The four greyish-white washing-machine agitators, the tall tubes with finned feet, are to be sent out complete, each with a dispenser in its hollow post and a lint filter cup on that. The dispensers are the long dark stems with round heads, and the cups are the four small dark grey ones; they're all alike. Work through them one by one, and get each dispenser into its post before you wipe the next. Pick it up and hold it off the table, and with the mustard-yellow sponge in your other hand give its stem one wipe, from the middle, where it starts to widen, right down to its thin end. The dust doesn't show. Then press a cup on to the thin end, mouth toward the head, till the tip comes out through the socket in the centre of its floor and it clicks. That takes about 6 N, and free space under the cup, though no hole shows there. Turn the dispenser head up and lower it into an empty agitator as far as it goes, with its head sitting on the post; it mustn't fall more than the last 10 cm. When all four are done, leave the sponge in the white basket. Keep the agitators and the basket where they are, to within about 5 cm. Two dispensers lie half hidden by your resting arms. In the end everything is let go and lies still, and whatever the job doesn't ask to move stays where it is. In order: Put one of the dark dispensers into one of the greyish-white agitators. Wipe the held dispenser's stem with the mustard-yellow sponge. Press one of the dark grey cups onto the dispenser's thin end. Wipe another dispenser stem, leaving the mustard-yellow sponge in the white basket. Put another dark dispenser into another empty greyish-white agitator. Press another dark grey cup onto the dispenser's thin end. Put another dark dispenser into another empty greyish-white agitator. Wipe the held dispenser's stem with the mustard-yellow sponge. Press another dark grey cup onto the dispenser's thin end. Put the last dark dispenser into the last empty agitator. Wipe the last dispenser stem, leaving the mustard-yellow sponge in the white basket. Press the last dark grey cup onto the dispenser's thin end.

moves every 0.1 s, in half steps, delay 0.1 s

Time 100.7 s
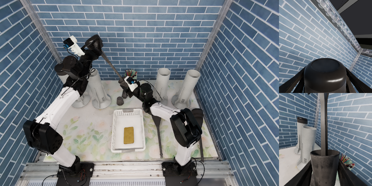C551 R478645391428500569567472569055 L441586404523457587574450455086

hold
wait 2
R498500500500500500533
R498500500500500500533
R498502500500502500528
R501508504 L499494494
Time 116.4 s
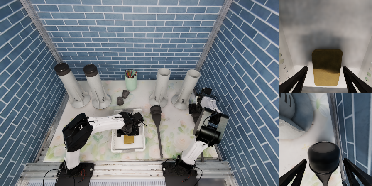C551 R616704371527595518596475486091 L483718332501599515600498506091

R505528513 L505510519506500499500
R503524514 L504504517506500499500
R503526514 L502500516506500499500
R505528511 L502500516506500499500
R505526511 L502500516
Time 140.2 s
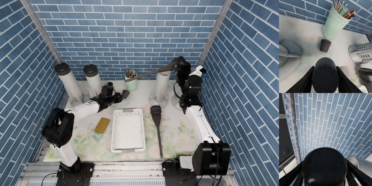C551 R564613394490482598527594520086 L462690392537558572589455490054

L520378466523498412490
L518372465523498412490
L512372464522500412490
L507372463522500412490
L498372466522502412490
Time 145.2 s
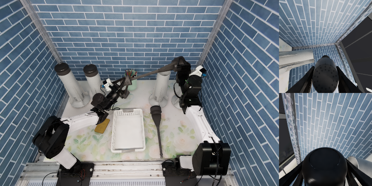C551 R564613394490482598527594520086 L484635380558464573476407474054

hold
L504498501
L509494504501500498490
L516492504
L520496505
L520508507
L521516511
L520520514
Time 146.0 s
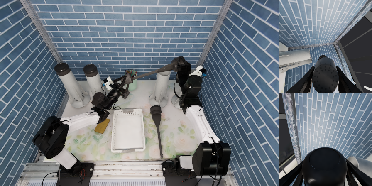C551 R564613393490482598526594520086 L486631379558461572473408471054

L522520513
L517520512
L517520512
L515520511
L515520509
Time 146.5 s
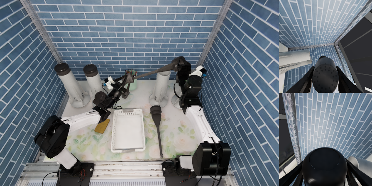C551 R564612393491482598526594520086 L487631380556461573474408472054

L514522507
L514520507
L512518505
L509512502
L506508500
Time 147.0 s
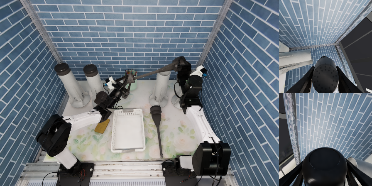C551 R565612393491482598529594520086 L488632381557463573474407473054

L504506499
L504506499
L504506499
L504506499
L504506499
L504506499
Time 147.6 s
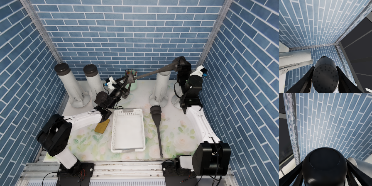C551 R565612393492482598529594520086 L488632381557462573474408472054

L504506499
L504506499
L504506499
L502506500
L504506499
L504506499
L502506500
L502506500
L502506500
L502506500
L502506500
L502506500
L496510499
L489514499
L485518499
L484524500
R500496500 L484520502
R501494498 L486518501
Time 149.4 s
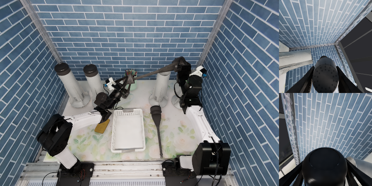C551 R565613394490482598525595519086 L488635381558463573475407473054

R504494499501504496490 L489506505
R504496499500504494490 L491502506
R504496499500504494490 L495502505
R504496499500504494490 L498500507
R504496499500504494490 L502498508
R504496499501504496490 L504496507
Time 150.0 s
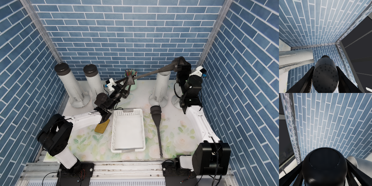C551 R565613394490483598526595519086 L488636381558464573475407473054

R504496499 L504490507
R502496500 L505484505
R502496500 L503482503
R502496500 L500482502
R506496499 L495486505
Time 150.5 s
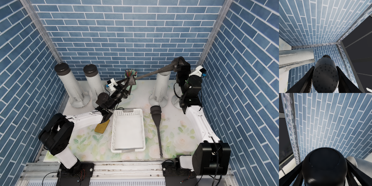C551 R564613394489483598528594520086 L490636381559464572475407474054

R508494498 L491488506
R508496498 L491488506
R506496499 L491488506
R506496499 L491490506
R506496499 L491492504
R504496499 L493494504
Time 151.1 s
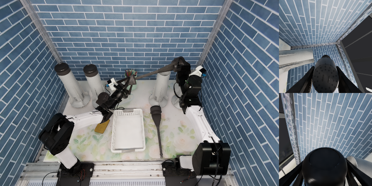C551 R564613394490483598527594519086 L490635381559464572475407474054

R504496499 L493496504
R504496499 L493494504
R504498499 L492496502
L496498501
hold
hold
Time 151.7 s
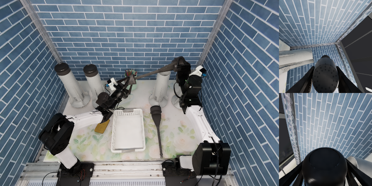C551 R564613394490482598527594520086 L490635381558463572474407473054

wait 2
L504498501
L509498502
R492502500500498498490 L514496499
R484506500498494499490 L517496496500504500490
R471512499495488497490 L528494487500508502490
R461518499493482496490 L537492483503512503490
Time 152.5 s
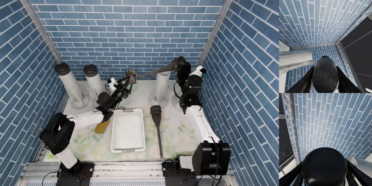C551 R565613394491482598527594519086 L491634382557463573474407473054

R451522500493478496490 L546492476503514503490
R440528500490474494490 L555490472503518503490
R434532500488470495490 L558492467503520505490
R428534499488468493490 L561492462503522505490
R428534499488468493490 L558494461504524507490
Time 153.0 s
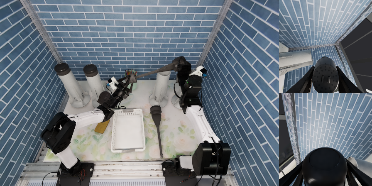C551 R565613394492482598527594519086 L492633382556462574474408472054

R430534499488468495490 L553496464504522507490
R440528500490474494490 L544498469503520505490
R452524499493478496490 L535498475501516506490
R465518500495484495490 L524500480501512504490
R477512499497488497490 L515502486501510504490
R485508499497492497490 L508504490499508504490
R494504500500496498490 L500506494499504502490
R498502499500498498490 L499506494
R500500500 L497506495
L499506494
R496502499 L500506492
R494502500 L500506492
R494502500 L500506492
R496502499 L500506492
R496502499 L500506492
R494502500 L500506494
R494500500 L499502494
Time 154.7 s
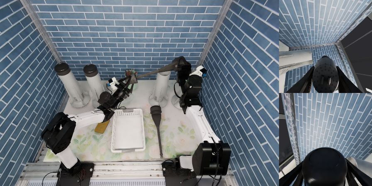C551 R565613394491483598528594519086 L492634382558463573474407473054

R496498499 L497498497
L497496497
hold
hold
hold
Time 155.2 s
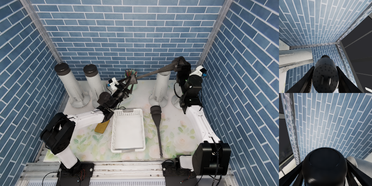C551 R565613394491483598527594519086 L492634381558463572474407474054

hold
hold
L500500500500498500534
L500500502500498500534
L500500500500498500528
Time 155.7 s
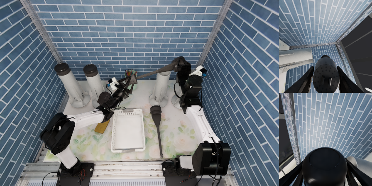C551 R564613394489483598526595520086 L492635381559464572474407474085

L498496500
R505504503 L498496500
R505504503 L498496500
R505504503 L498496500
R502504501 L475506483
R502504501 L453518466
R502504501 L424534451500498508500
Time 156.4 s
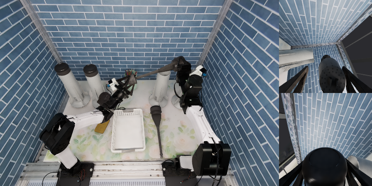C551 R564612393489482598526594520086 L490638379559466573476406476086

R502504501 L408532444501496514500
R521480503502508491490 L426536459499498531500
R538456503506512482490 L455544476496498548500
R547418497508522467490 L479562489489502563500
R546400495510528456490 L486590493480502571500
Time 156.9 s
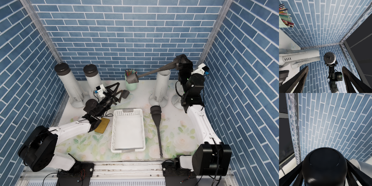C551 R569603392493477597534591524086 L474642371560477576493403476086

R539398492506534449490 L481606490474504577500
R540408496501538446490 L476610487472506577500
R550420504497544445490 L469608483472506577500
R556424509493548446490 L464598478474508577500
R559432514490550445490 L457594476474510577500
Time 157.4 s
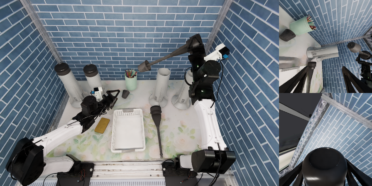C551 R576571384506462592566571525086 L468659368562517576536407491086

R562438516488552443490 L450594473474510577500
R558456519481550441490 L444594473472512577500
R553472522476548438490 L439594470470514578500
R543492522472542439490 L433590469470516578500
R537506524469538442490 L428590468468518578500
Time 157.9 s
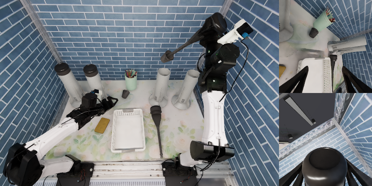C551 R585549379519454587591541502086 L458672363552553567572430499086

R530518528468532446490 L426596467466522580500
R524524529469528448490 L423596463464524579500
R518532533468524454490 L424590461461530578500
R514536534471520458490 L424582459461536574500
R511546536473516465490 L431576462461540565500
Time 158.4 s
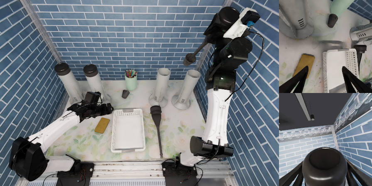C551 R589544376523455586597511480086 L446687358531583546594467496086

R512554538476512471490 L434574459459544560500
R508552539479506482490 L443578463461544551500
R504544534483502490490 L451580467462542545500
R501526520490498494490 L462582479469534534500
R500524518491498498490 L472582488477524524500
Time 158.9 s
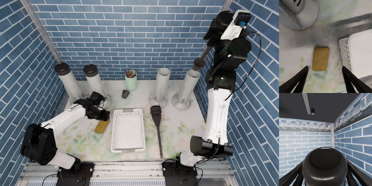C551 R589548379523459588596498474086 L437701352513597520597492476086

R500524518491498498490 L481556497487516515500
R500524518492498500490 L484536496492508510500
R500522518492498500490 L487520497496504507500
R501518514494498500490 L487516497495500505500
R502512510 L486516495493500506500
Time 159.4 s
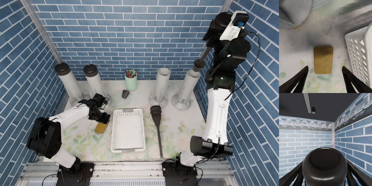C551 R589549380522460589597497474086 L437706353511598517595495470086

R502510510 L486516493493500506500
R501506506 L490514492493500506500
R501504504 L492512494495500505500
R501504504 L496506493
R501504504 L497504495
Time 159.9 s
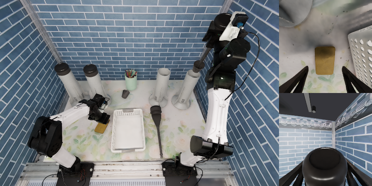C551 R589550381522461590597496475086 L435708353508598516595497470086

R501502504 L499502496
R501502504
hold
hold
hold
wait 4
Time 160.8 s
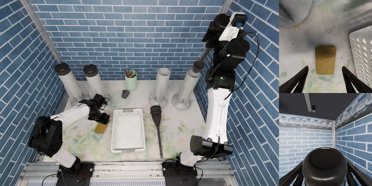C551 R590551381522462590597496475086 L435708352508599515595497470086

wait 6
R501510506499500502490
R504524516495500503490
R506536525493500504490
R508542533492500502490
R508540533492500502490
R508534531494500501490
R508534531497500503490
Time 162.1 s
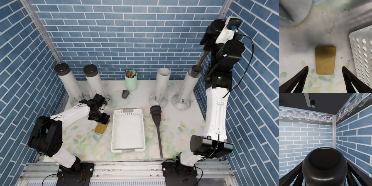C551 R591559387523469592597496475086 L435708352508599515595497470086

R508538533497500503490
R509542535497500503490
R509544537495500503490
R510552539495500503490
R510558541495500503490
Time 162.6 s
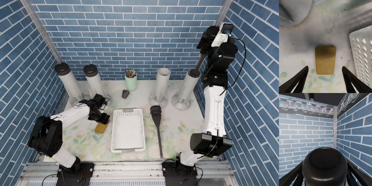C551 R592569394523476594597496475086 L435708352508599515595497470086

R511570543493500504490
R511578545491500504490
R511586543489500505490
R510588541489500505490
R509590529495500503490
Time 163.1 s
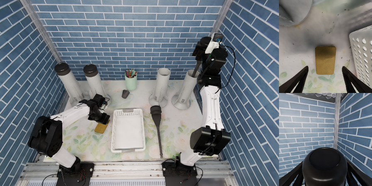C551 R594587403523488596597496476086 L435708352508599515595497470086

R507590519499500502490
R504590507
R500572494510500500490
R500552484516500498490
R499532478518500498490
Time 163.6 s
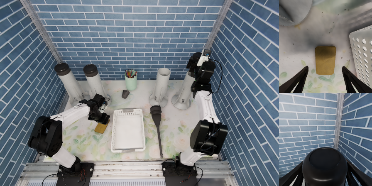C551 R595615409523498597597495476086 L435708352508599515595497470086

R498512474520500499490
R500502473520500499490
R500498475518500500490
R501496477516502500490
R499494480516500498490
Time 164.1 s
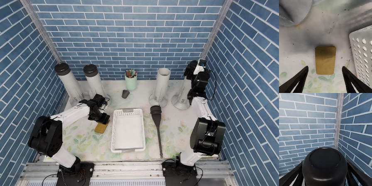C551 R595625408523494597597495476086 L435708352508599515595497470086

R500502482512500499490
R499506486508500500490
R499506488508500500490
R500514490506500500490
R500516490506500500490
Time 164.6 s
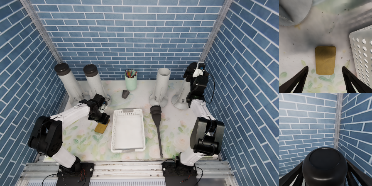C551 R595629407524492597597495476086 L435708352508599515595497470086

R500512492508500500490
R500510494509500502490
R501504496508500500490
R501502498506500500490
hold
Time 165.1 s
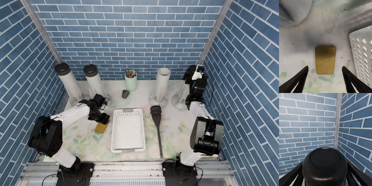C551 R595632406524490597597495476086 L435708352508599515595497470086

hold
hold
R501502498504500501514
R501500498504500501507
R500500500502500501506
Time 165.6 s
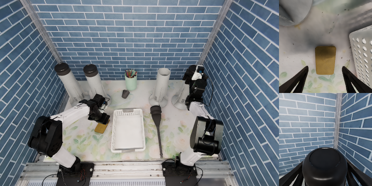C551 R595631405524487596597495476091 L435708352508599515595497470086

R500508502
R500518502495500503500
R501518504493500504500
R495512479492500502500
R491502455494500501500
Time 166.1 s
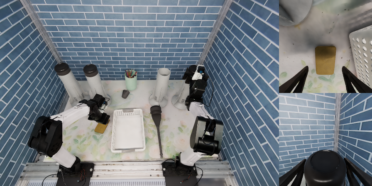C551 R595630405524486596597496476091 L435708352508599515595497470086

R478490411494500501500
R468458378498500500500
R443480393484498504500
R420524427467494508500
R407592465443492510500
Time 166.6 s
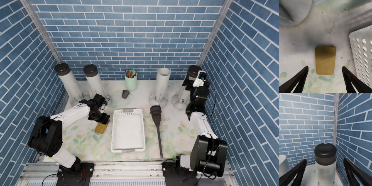C551 R587626386522490597597497477091 L435708352508599515595497470086

R407644482424492510500
R415658474417496506500
R418646461420498501500
R417628448425498498500
R420610444429498497500
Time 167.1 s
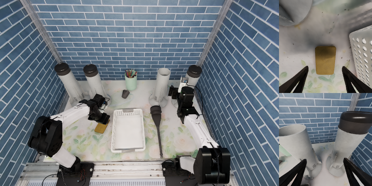C551 R566654385512537592599493489091 L435708352508599515595497470086

R418606442431500496500
R415614441429500497500
R413616433429498495500
R416610426428498493500
R427600429436498491500
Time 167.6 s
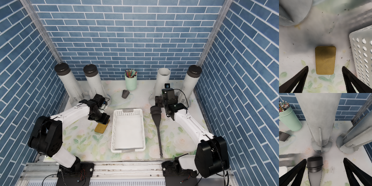C551 R545676377507572569599490500091 L435708352508599515595497470086

R435594436442498492500
R463588458459500492500
R483580482471502493500
R497544495484502496500
R497520497493500498500
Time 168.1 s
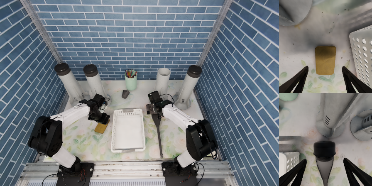C551 R536695372510587547599486505091 L435708352508599515595497470086

R497500497
R499494496
R499496494
R499496494
R499496494
R500496494
R500496494
R499496494
R499496496
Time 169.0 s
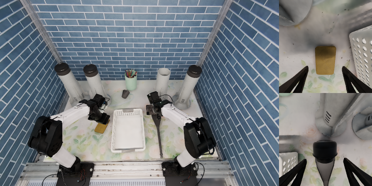C551 R536696372510588547599486505091 L435708352508599515595497470086

R500494498
R502494500
R500494500
R500496502
hold
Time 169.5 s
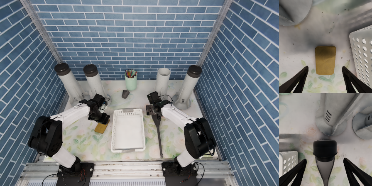C551 R536695371510588547599486505091 L435708352508599515595497470086

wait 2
R501514512 L500516502
R503528520 L499534504500502500500
R503542530 L501548504
R504558532 L502552510
R506554523 L504532516506502499500
R505550521 L507524519507502496500
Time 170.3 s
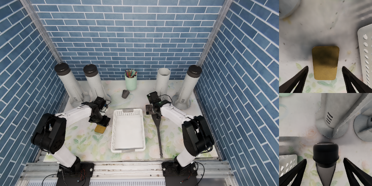C551 R536700374510588547599486505091 L434716351507599512595497469086

R503542522 L507520519507502496500
R504544524 L504522517506502499500
R504544517 L503520512
R504540516 L502510510
R503536514 L502504510
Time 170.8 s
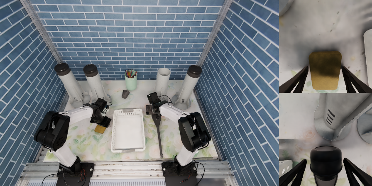C551 R536704378510587548599486505091 L435720352507599513595497469086

R505538513 L502500508
R507540513 L501502506
R507540511 L501502504
R506536509 L501502504
R505530505
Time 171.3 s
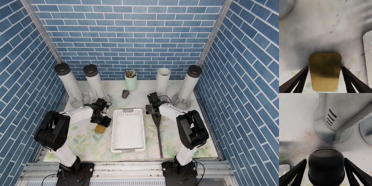C551 R536706380510587549599486505091 L435720353508599514595497469086

R505526503
R504526501
R504526501
R506526500
R506524499
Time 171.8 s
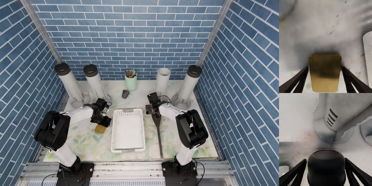C551 R536708380510587548599486505091 L435720353508599515595497468086

R504516499
R500504502
R499500502
hold
hold
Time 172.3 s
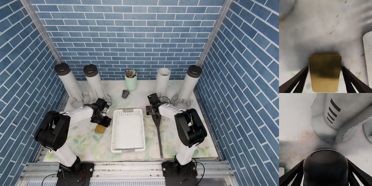C551 R537710380509588547599486506091 L435720353508599515595497468086

hold
hold
R500500500500500500460 L500500500500500500460
R500500500500500500460 L500500500500500500460
R500500500500500500460 L500500500500500500460
R500500500500500500460 L500500500500500500460
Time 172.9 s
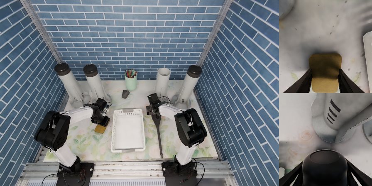C551 R537710380509588547599486506085 L435720353508599515595497468059

R500500500500500500460 L500500500500500500460
L500500500500500500460
R497466497
R497432495
R491380490503500503490 L500468502
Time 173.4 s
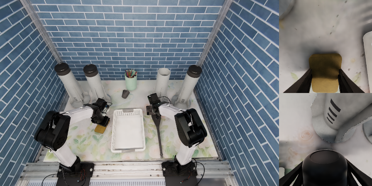C551 R537709379510589545599485506085 L435720353508599515595497468059

R486330493510500506490 L500436502501500498490
R474298496526498520490 L502384501508502490490
R464296495537494532490 L507338504516506480490
R459316485543490541490 L521316501527512469490
R453326487546486544490 L533318494532520461490
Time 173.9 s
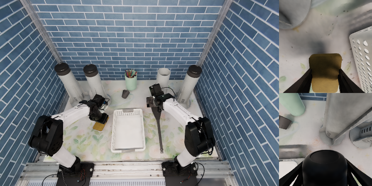C551 R534678380499581558600496507085 L436702355514597521594494466059

R449324492553484549490 L560332485531526468490
R444314497558482552490 L582336488530528472490
R442306498565482554490 L601334492532526478490
R444302497565482556490 L613334489533526482490
R445300495567480555490 L607334482533522482490
